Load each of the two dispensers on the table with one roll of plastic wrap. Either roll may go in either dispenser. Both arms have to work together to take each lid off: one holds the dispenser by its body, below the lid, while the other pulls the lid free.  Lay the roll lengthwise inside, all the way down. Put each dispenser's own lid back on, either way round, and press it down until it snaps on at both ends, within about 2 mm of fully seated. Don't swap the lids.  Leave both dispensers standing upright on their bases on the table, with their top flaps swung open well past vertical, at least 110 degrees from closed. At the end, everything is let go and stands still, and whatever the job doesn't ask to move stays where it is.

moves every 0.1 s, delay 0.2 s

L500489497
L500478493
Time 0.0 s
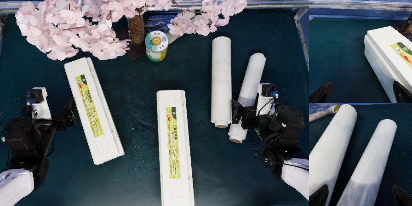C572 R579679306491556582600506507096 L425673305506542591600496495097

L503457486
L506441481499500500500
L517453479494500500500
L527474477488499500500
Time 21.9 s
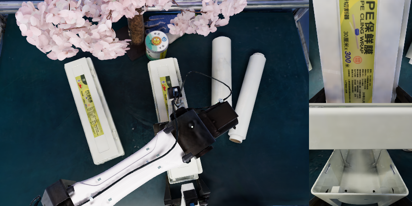C572 R523684249484523596599498517084 L517661278496596529599499517086

R499498500 L500502499
R499498500 L499502500
R499498500 L499502500
L499502500
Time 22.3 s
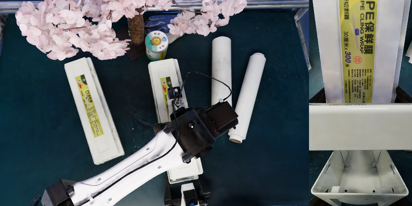C572 R523684249484523596599498517084 L517661277496596528599499517086

R499498500 L499502500
R499498500 L499502500
R499498500 L499502500
R499498500 L499502500
R499498500501501500514 L489501498
R499498500501501500514 L479500497
R499497495500501501513 L468495495
R499491491 L465486498502499496490
R499488488502501503500 L467483502503499494490
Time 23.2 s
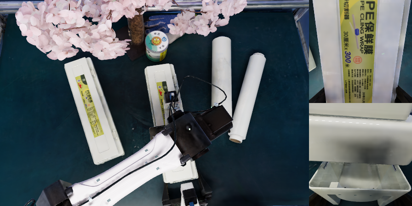C572 R523686249484526595598496518096 L512664275492596525599504515086

R503482484499502502500 L468485503503499494490
R508476481497502500500 L467490501502500495490
R508471481496503500500 L469493500501500496490
R512461490494503499500 L469493500501500497490
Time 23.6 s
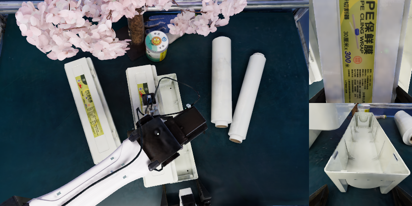C572 R521685243483529594598498519096 L499661273493596526599503517086

R515454500492503497500 L469492500501501496490
R514446505490502497500 L467493499501501497490
R508459504494501496500 L479494501501501497490
R512469516495501493500 L478494501501501497490
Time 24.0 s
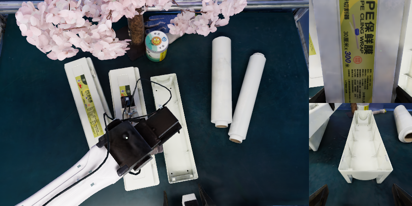C572 R522676239483540590598503517096 L486659271493597525598503517086

R518477528495501491500 L474495499501501497490
R520475535495501494500 L466496497
R518478537496500496500 L472493499
R515486537497498495500 L480494501501501497490
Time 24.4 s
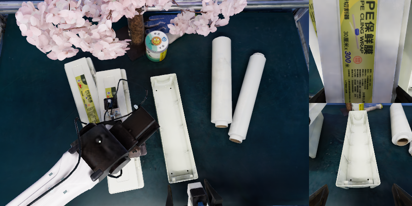C572 R526667244488550586599503512096 L476659269494597524598502517086

R515490539497498495500 L485497501
R507490527499497497500 L491499501
R505488528499497499500 L494499502
R506488531499497500500 L497498502
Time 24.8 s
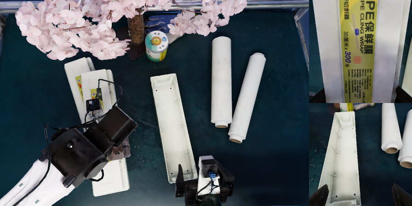C572 R533665256494557582600500507096 L468657268495597524598501518086

R513486541498501501500 L495498502
R507486530 L497498502
R505486529500498502500 L499498503
R505484533500498503500 L501499503
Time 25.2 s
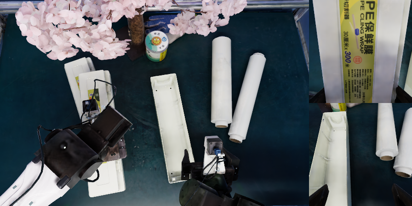C572 R538665266498563578600498504096 L466657268495597524599501517086

R511482544499501503500 L501499503
R504480534502500503500 L501499503
R501480535502498503500 L501499503
R504481537502499503500 L502499503
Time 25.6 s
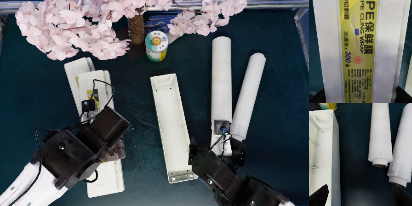C572 R544666274501569572600498501096 L466657267495597524599501516086

R512481547500502503500 L502499503
R507480537503501503500 L502499502
R505479536503499502500
R508481538502500502500
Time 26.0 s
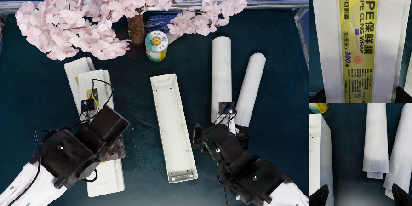C572 R548667284502574567600499498096 L466657268496597524599500517086

R514481547501502501500
R512482537502502500500
R510485535502500500485
R512489537501501499485
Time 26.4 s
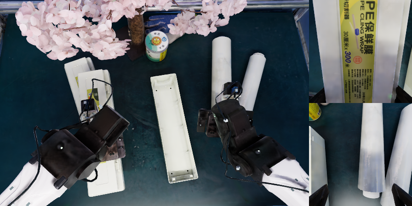C572 R551666294502578563600501495096 L466657268496597524599500517086

R516491545500502499492
R514488536
R511491535502501499500
R510493535
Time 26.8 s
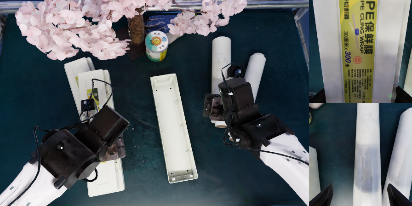C572 R555668304504581558600501493082 L466657268496597524599500517086

R510496539502501499500
R513495536503502499500
R509489527505501499500
R507487523505501498500
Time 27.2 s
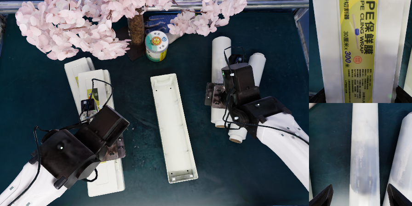C572 R557671313504584554600501492082 L466657268496597524599500517086

R506488522505501498500
R507489524505501498500
R508490522505501498500
R508490520505501498500
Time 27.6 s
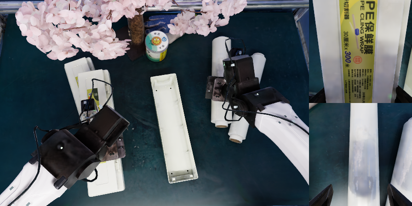C572 R558672317504585553600501492082 L466657268496597524599500517086

R507488519506501498500
R507487519506501498500
R507487520506501498500
R507487520506501498500
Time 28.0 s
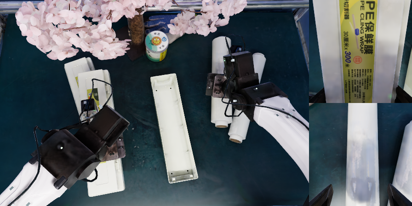C572 R559674320504585552600501491082 L466657268496597524599500517086

R506486517506501498500
R506486514506501498500
R506485513506501498500
R505485513506501498500
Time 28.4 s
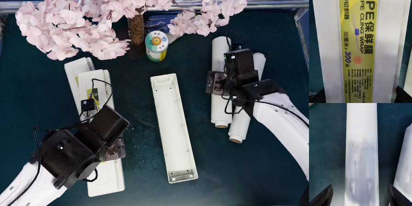C572 R560675321504585552600501491082 L466657268496597524599500517086

R506485513506501498500
R506485513506501498500
R505487511505501498500
R504491508504501498500
R503494505503501498500
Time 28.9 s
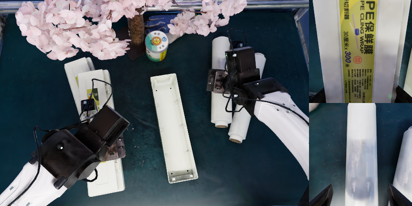C572 R560673323504584553600501491082 L466657268496597524599500517086

R502497503
R501498502
R500498501
hold
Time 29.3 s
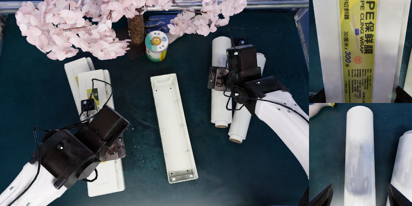C572 R561672325506583556600500491082 L466657268496597524599500517086

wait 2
R499504502
R499508504500498500500
R499516504
R498522502
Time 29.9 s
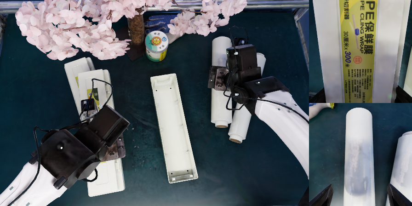C572 R561671325506582556600499490082 L466657268496597524599500517086

R499520499
R500522496
R500522494
R500523494497499501500
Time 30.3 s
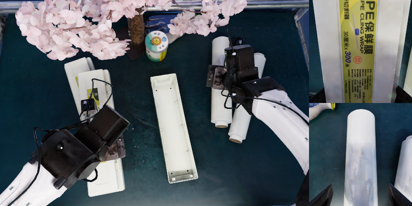C572 R560674327506581558600499491082 L466657268496597524599500517086

R500524493497499501500
R500522493497499501500
R500522493497499501500
R500520493497499501500
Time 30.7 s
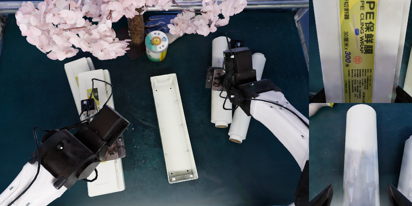C572 R560677328506581558600499491082 L466657268496597524599500517086

R500519493497499501500
R500518492496499500500
R500516492496499500500
R500515492496499501500
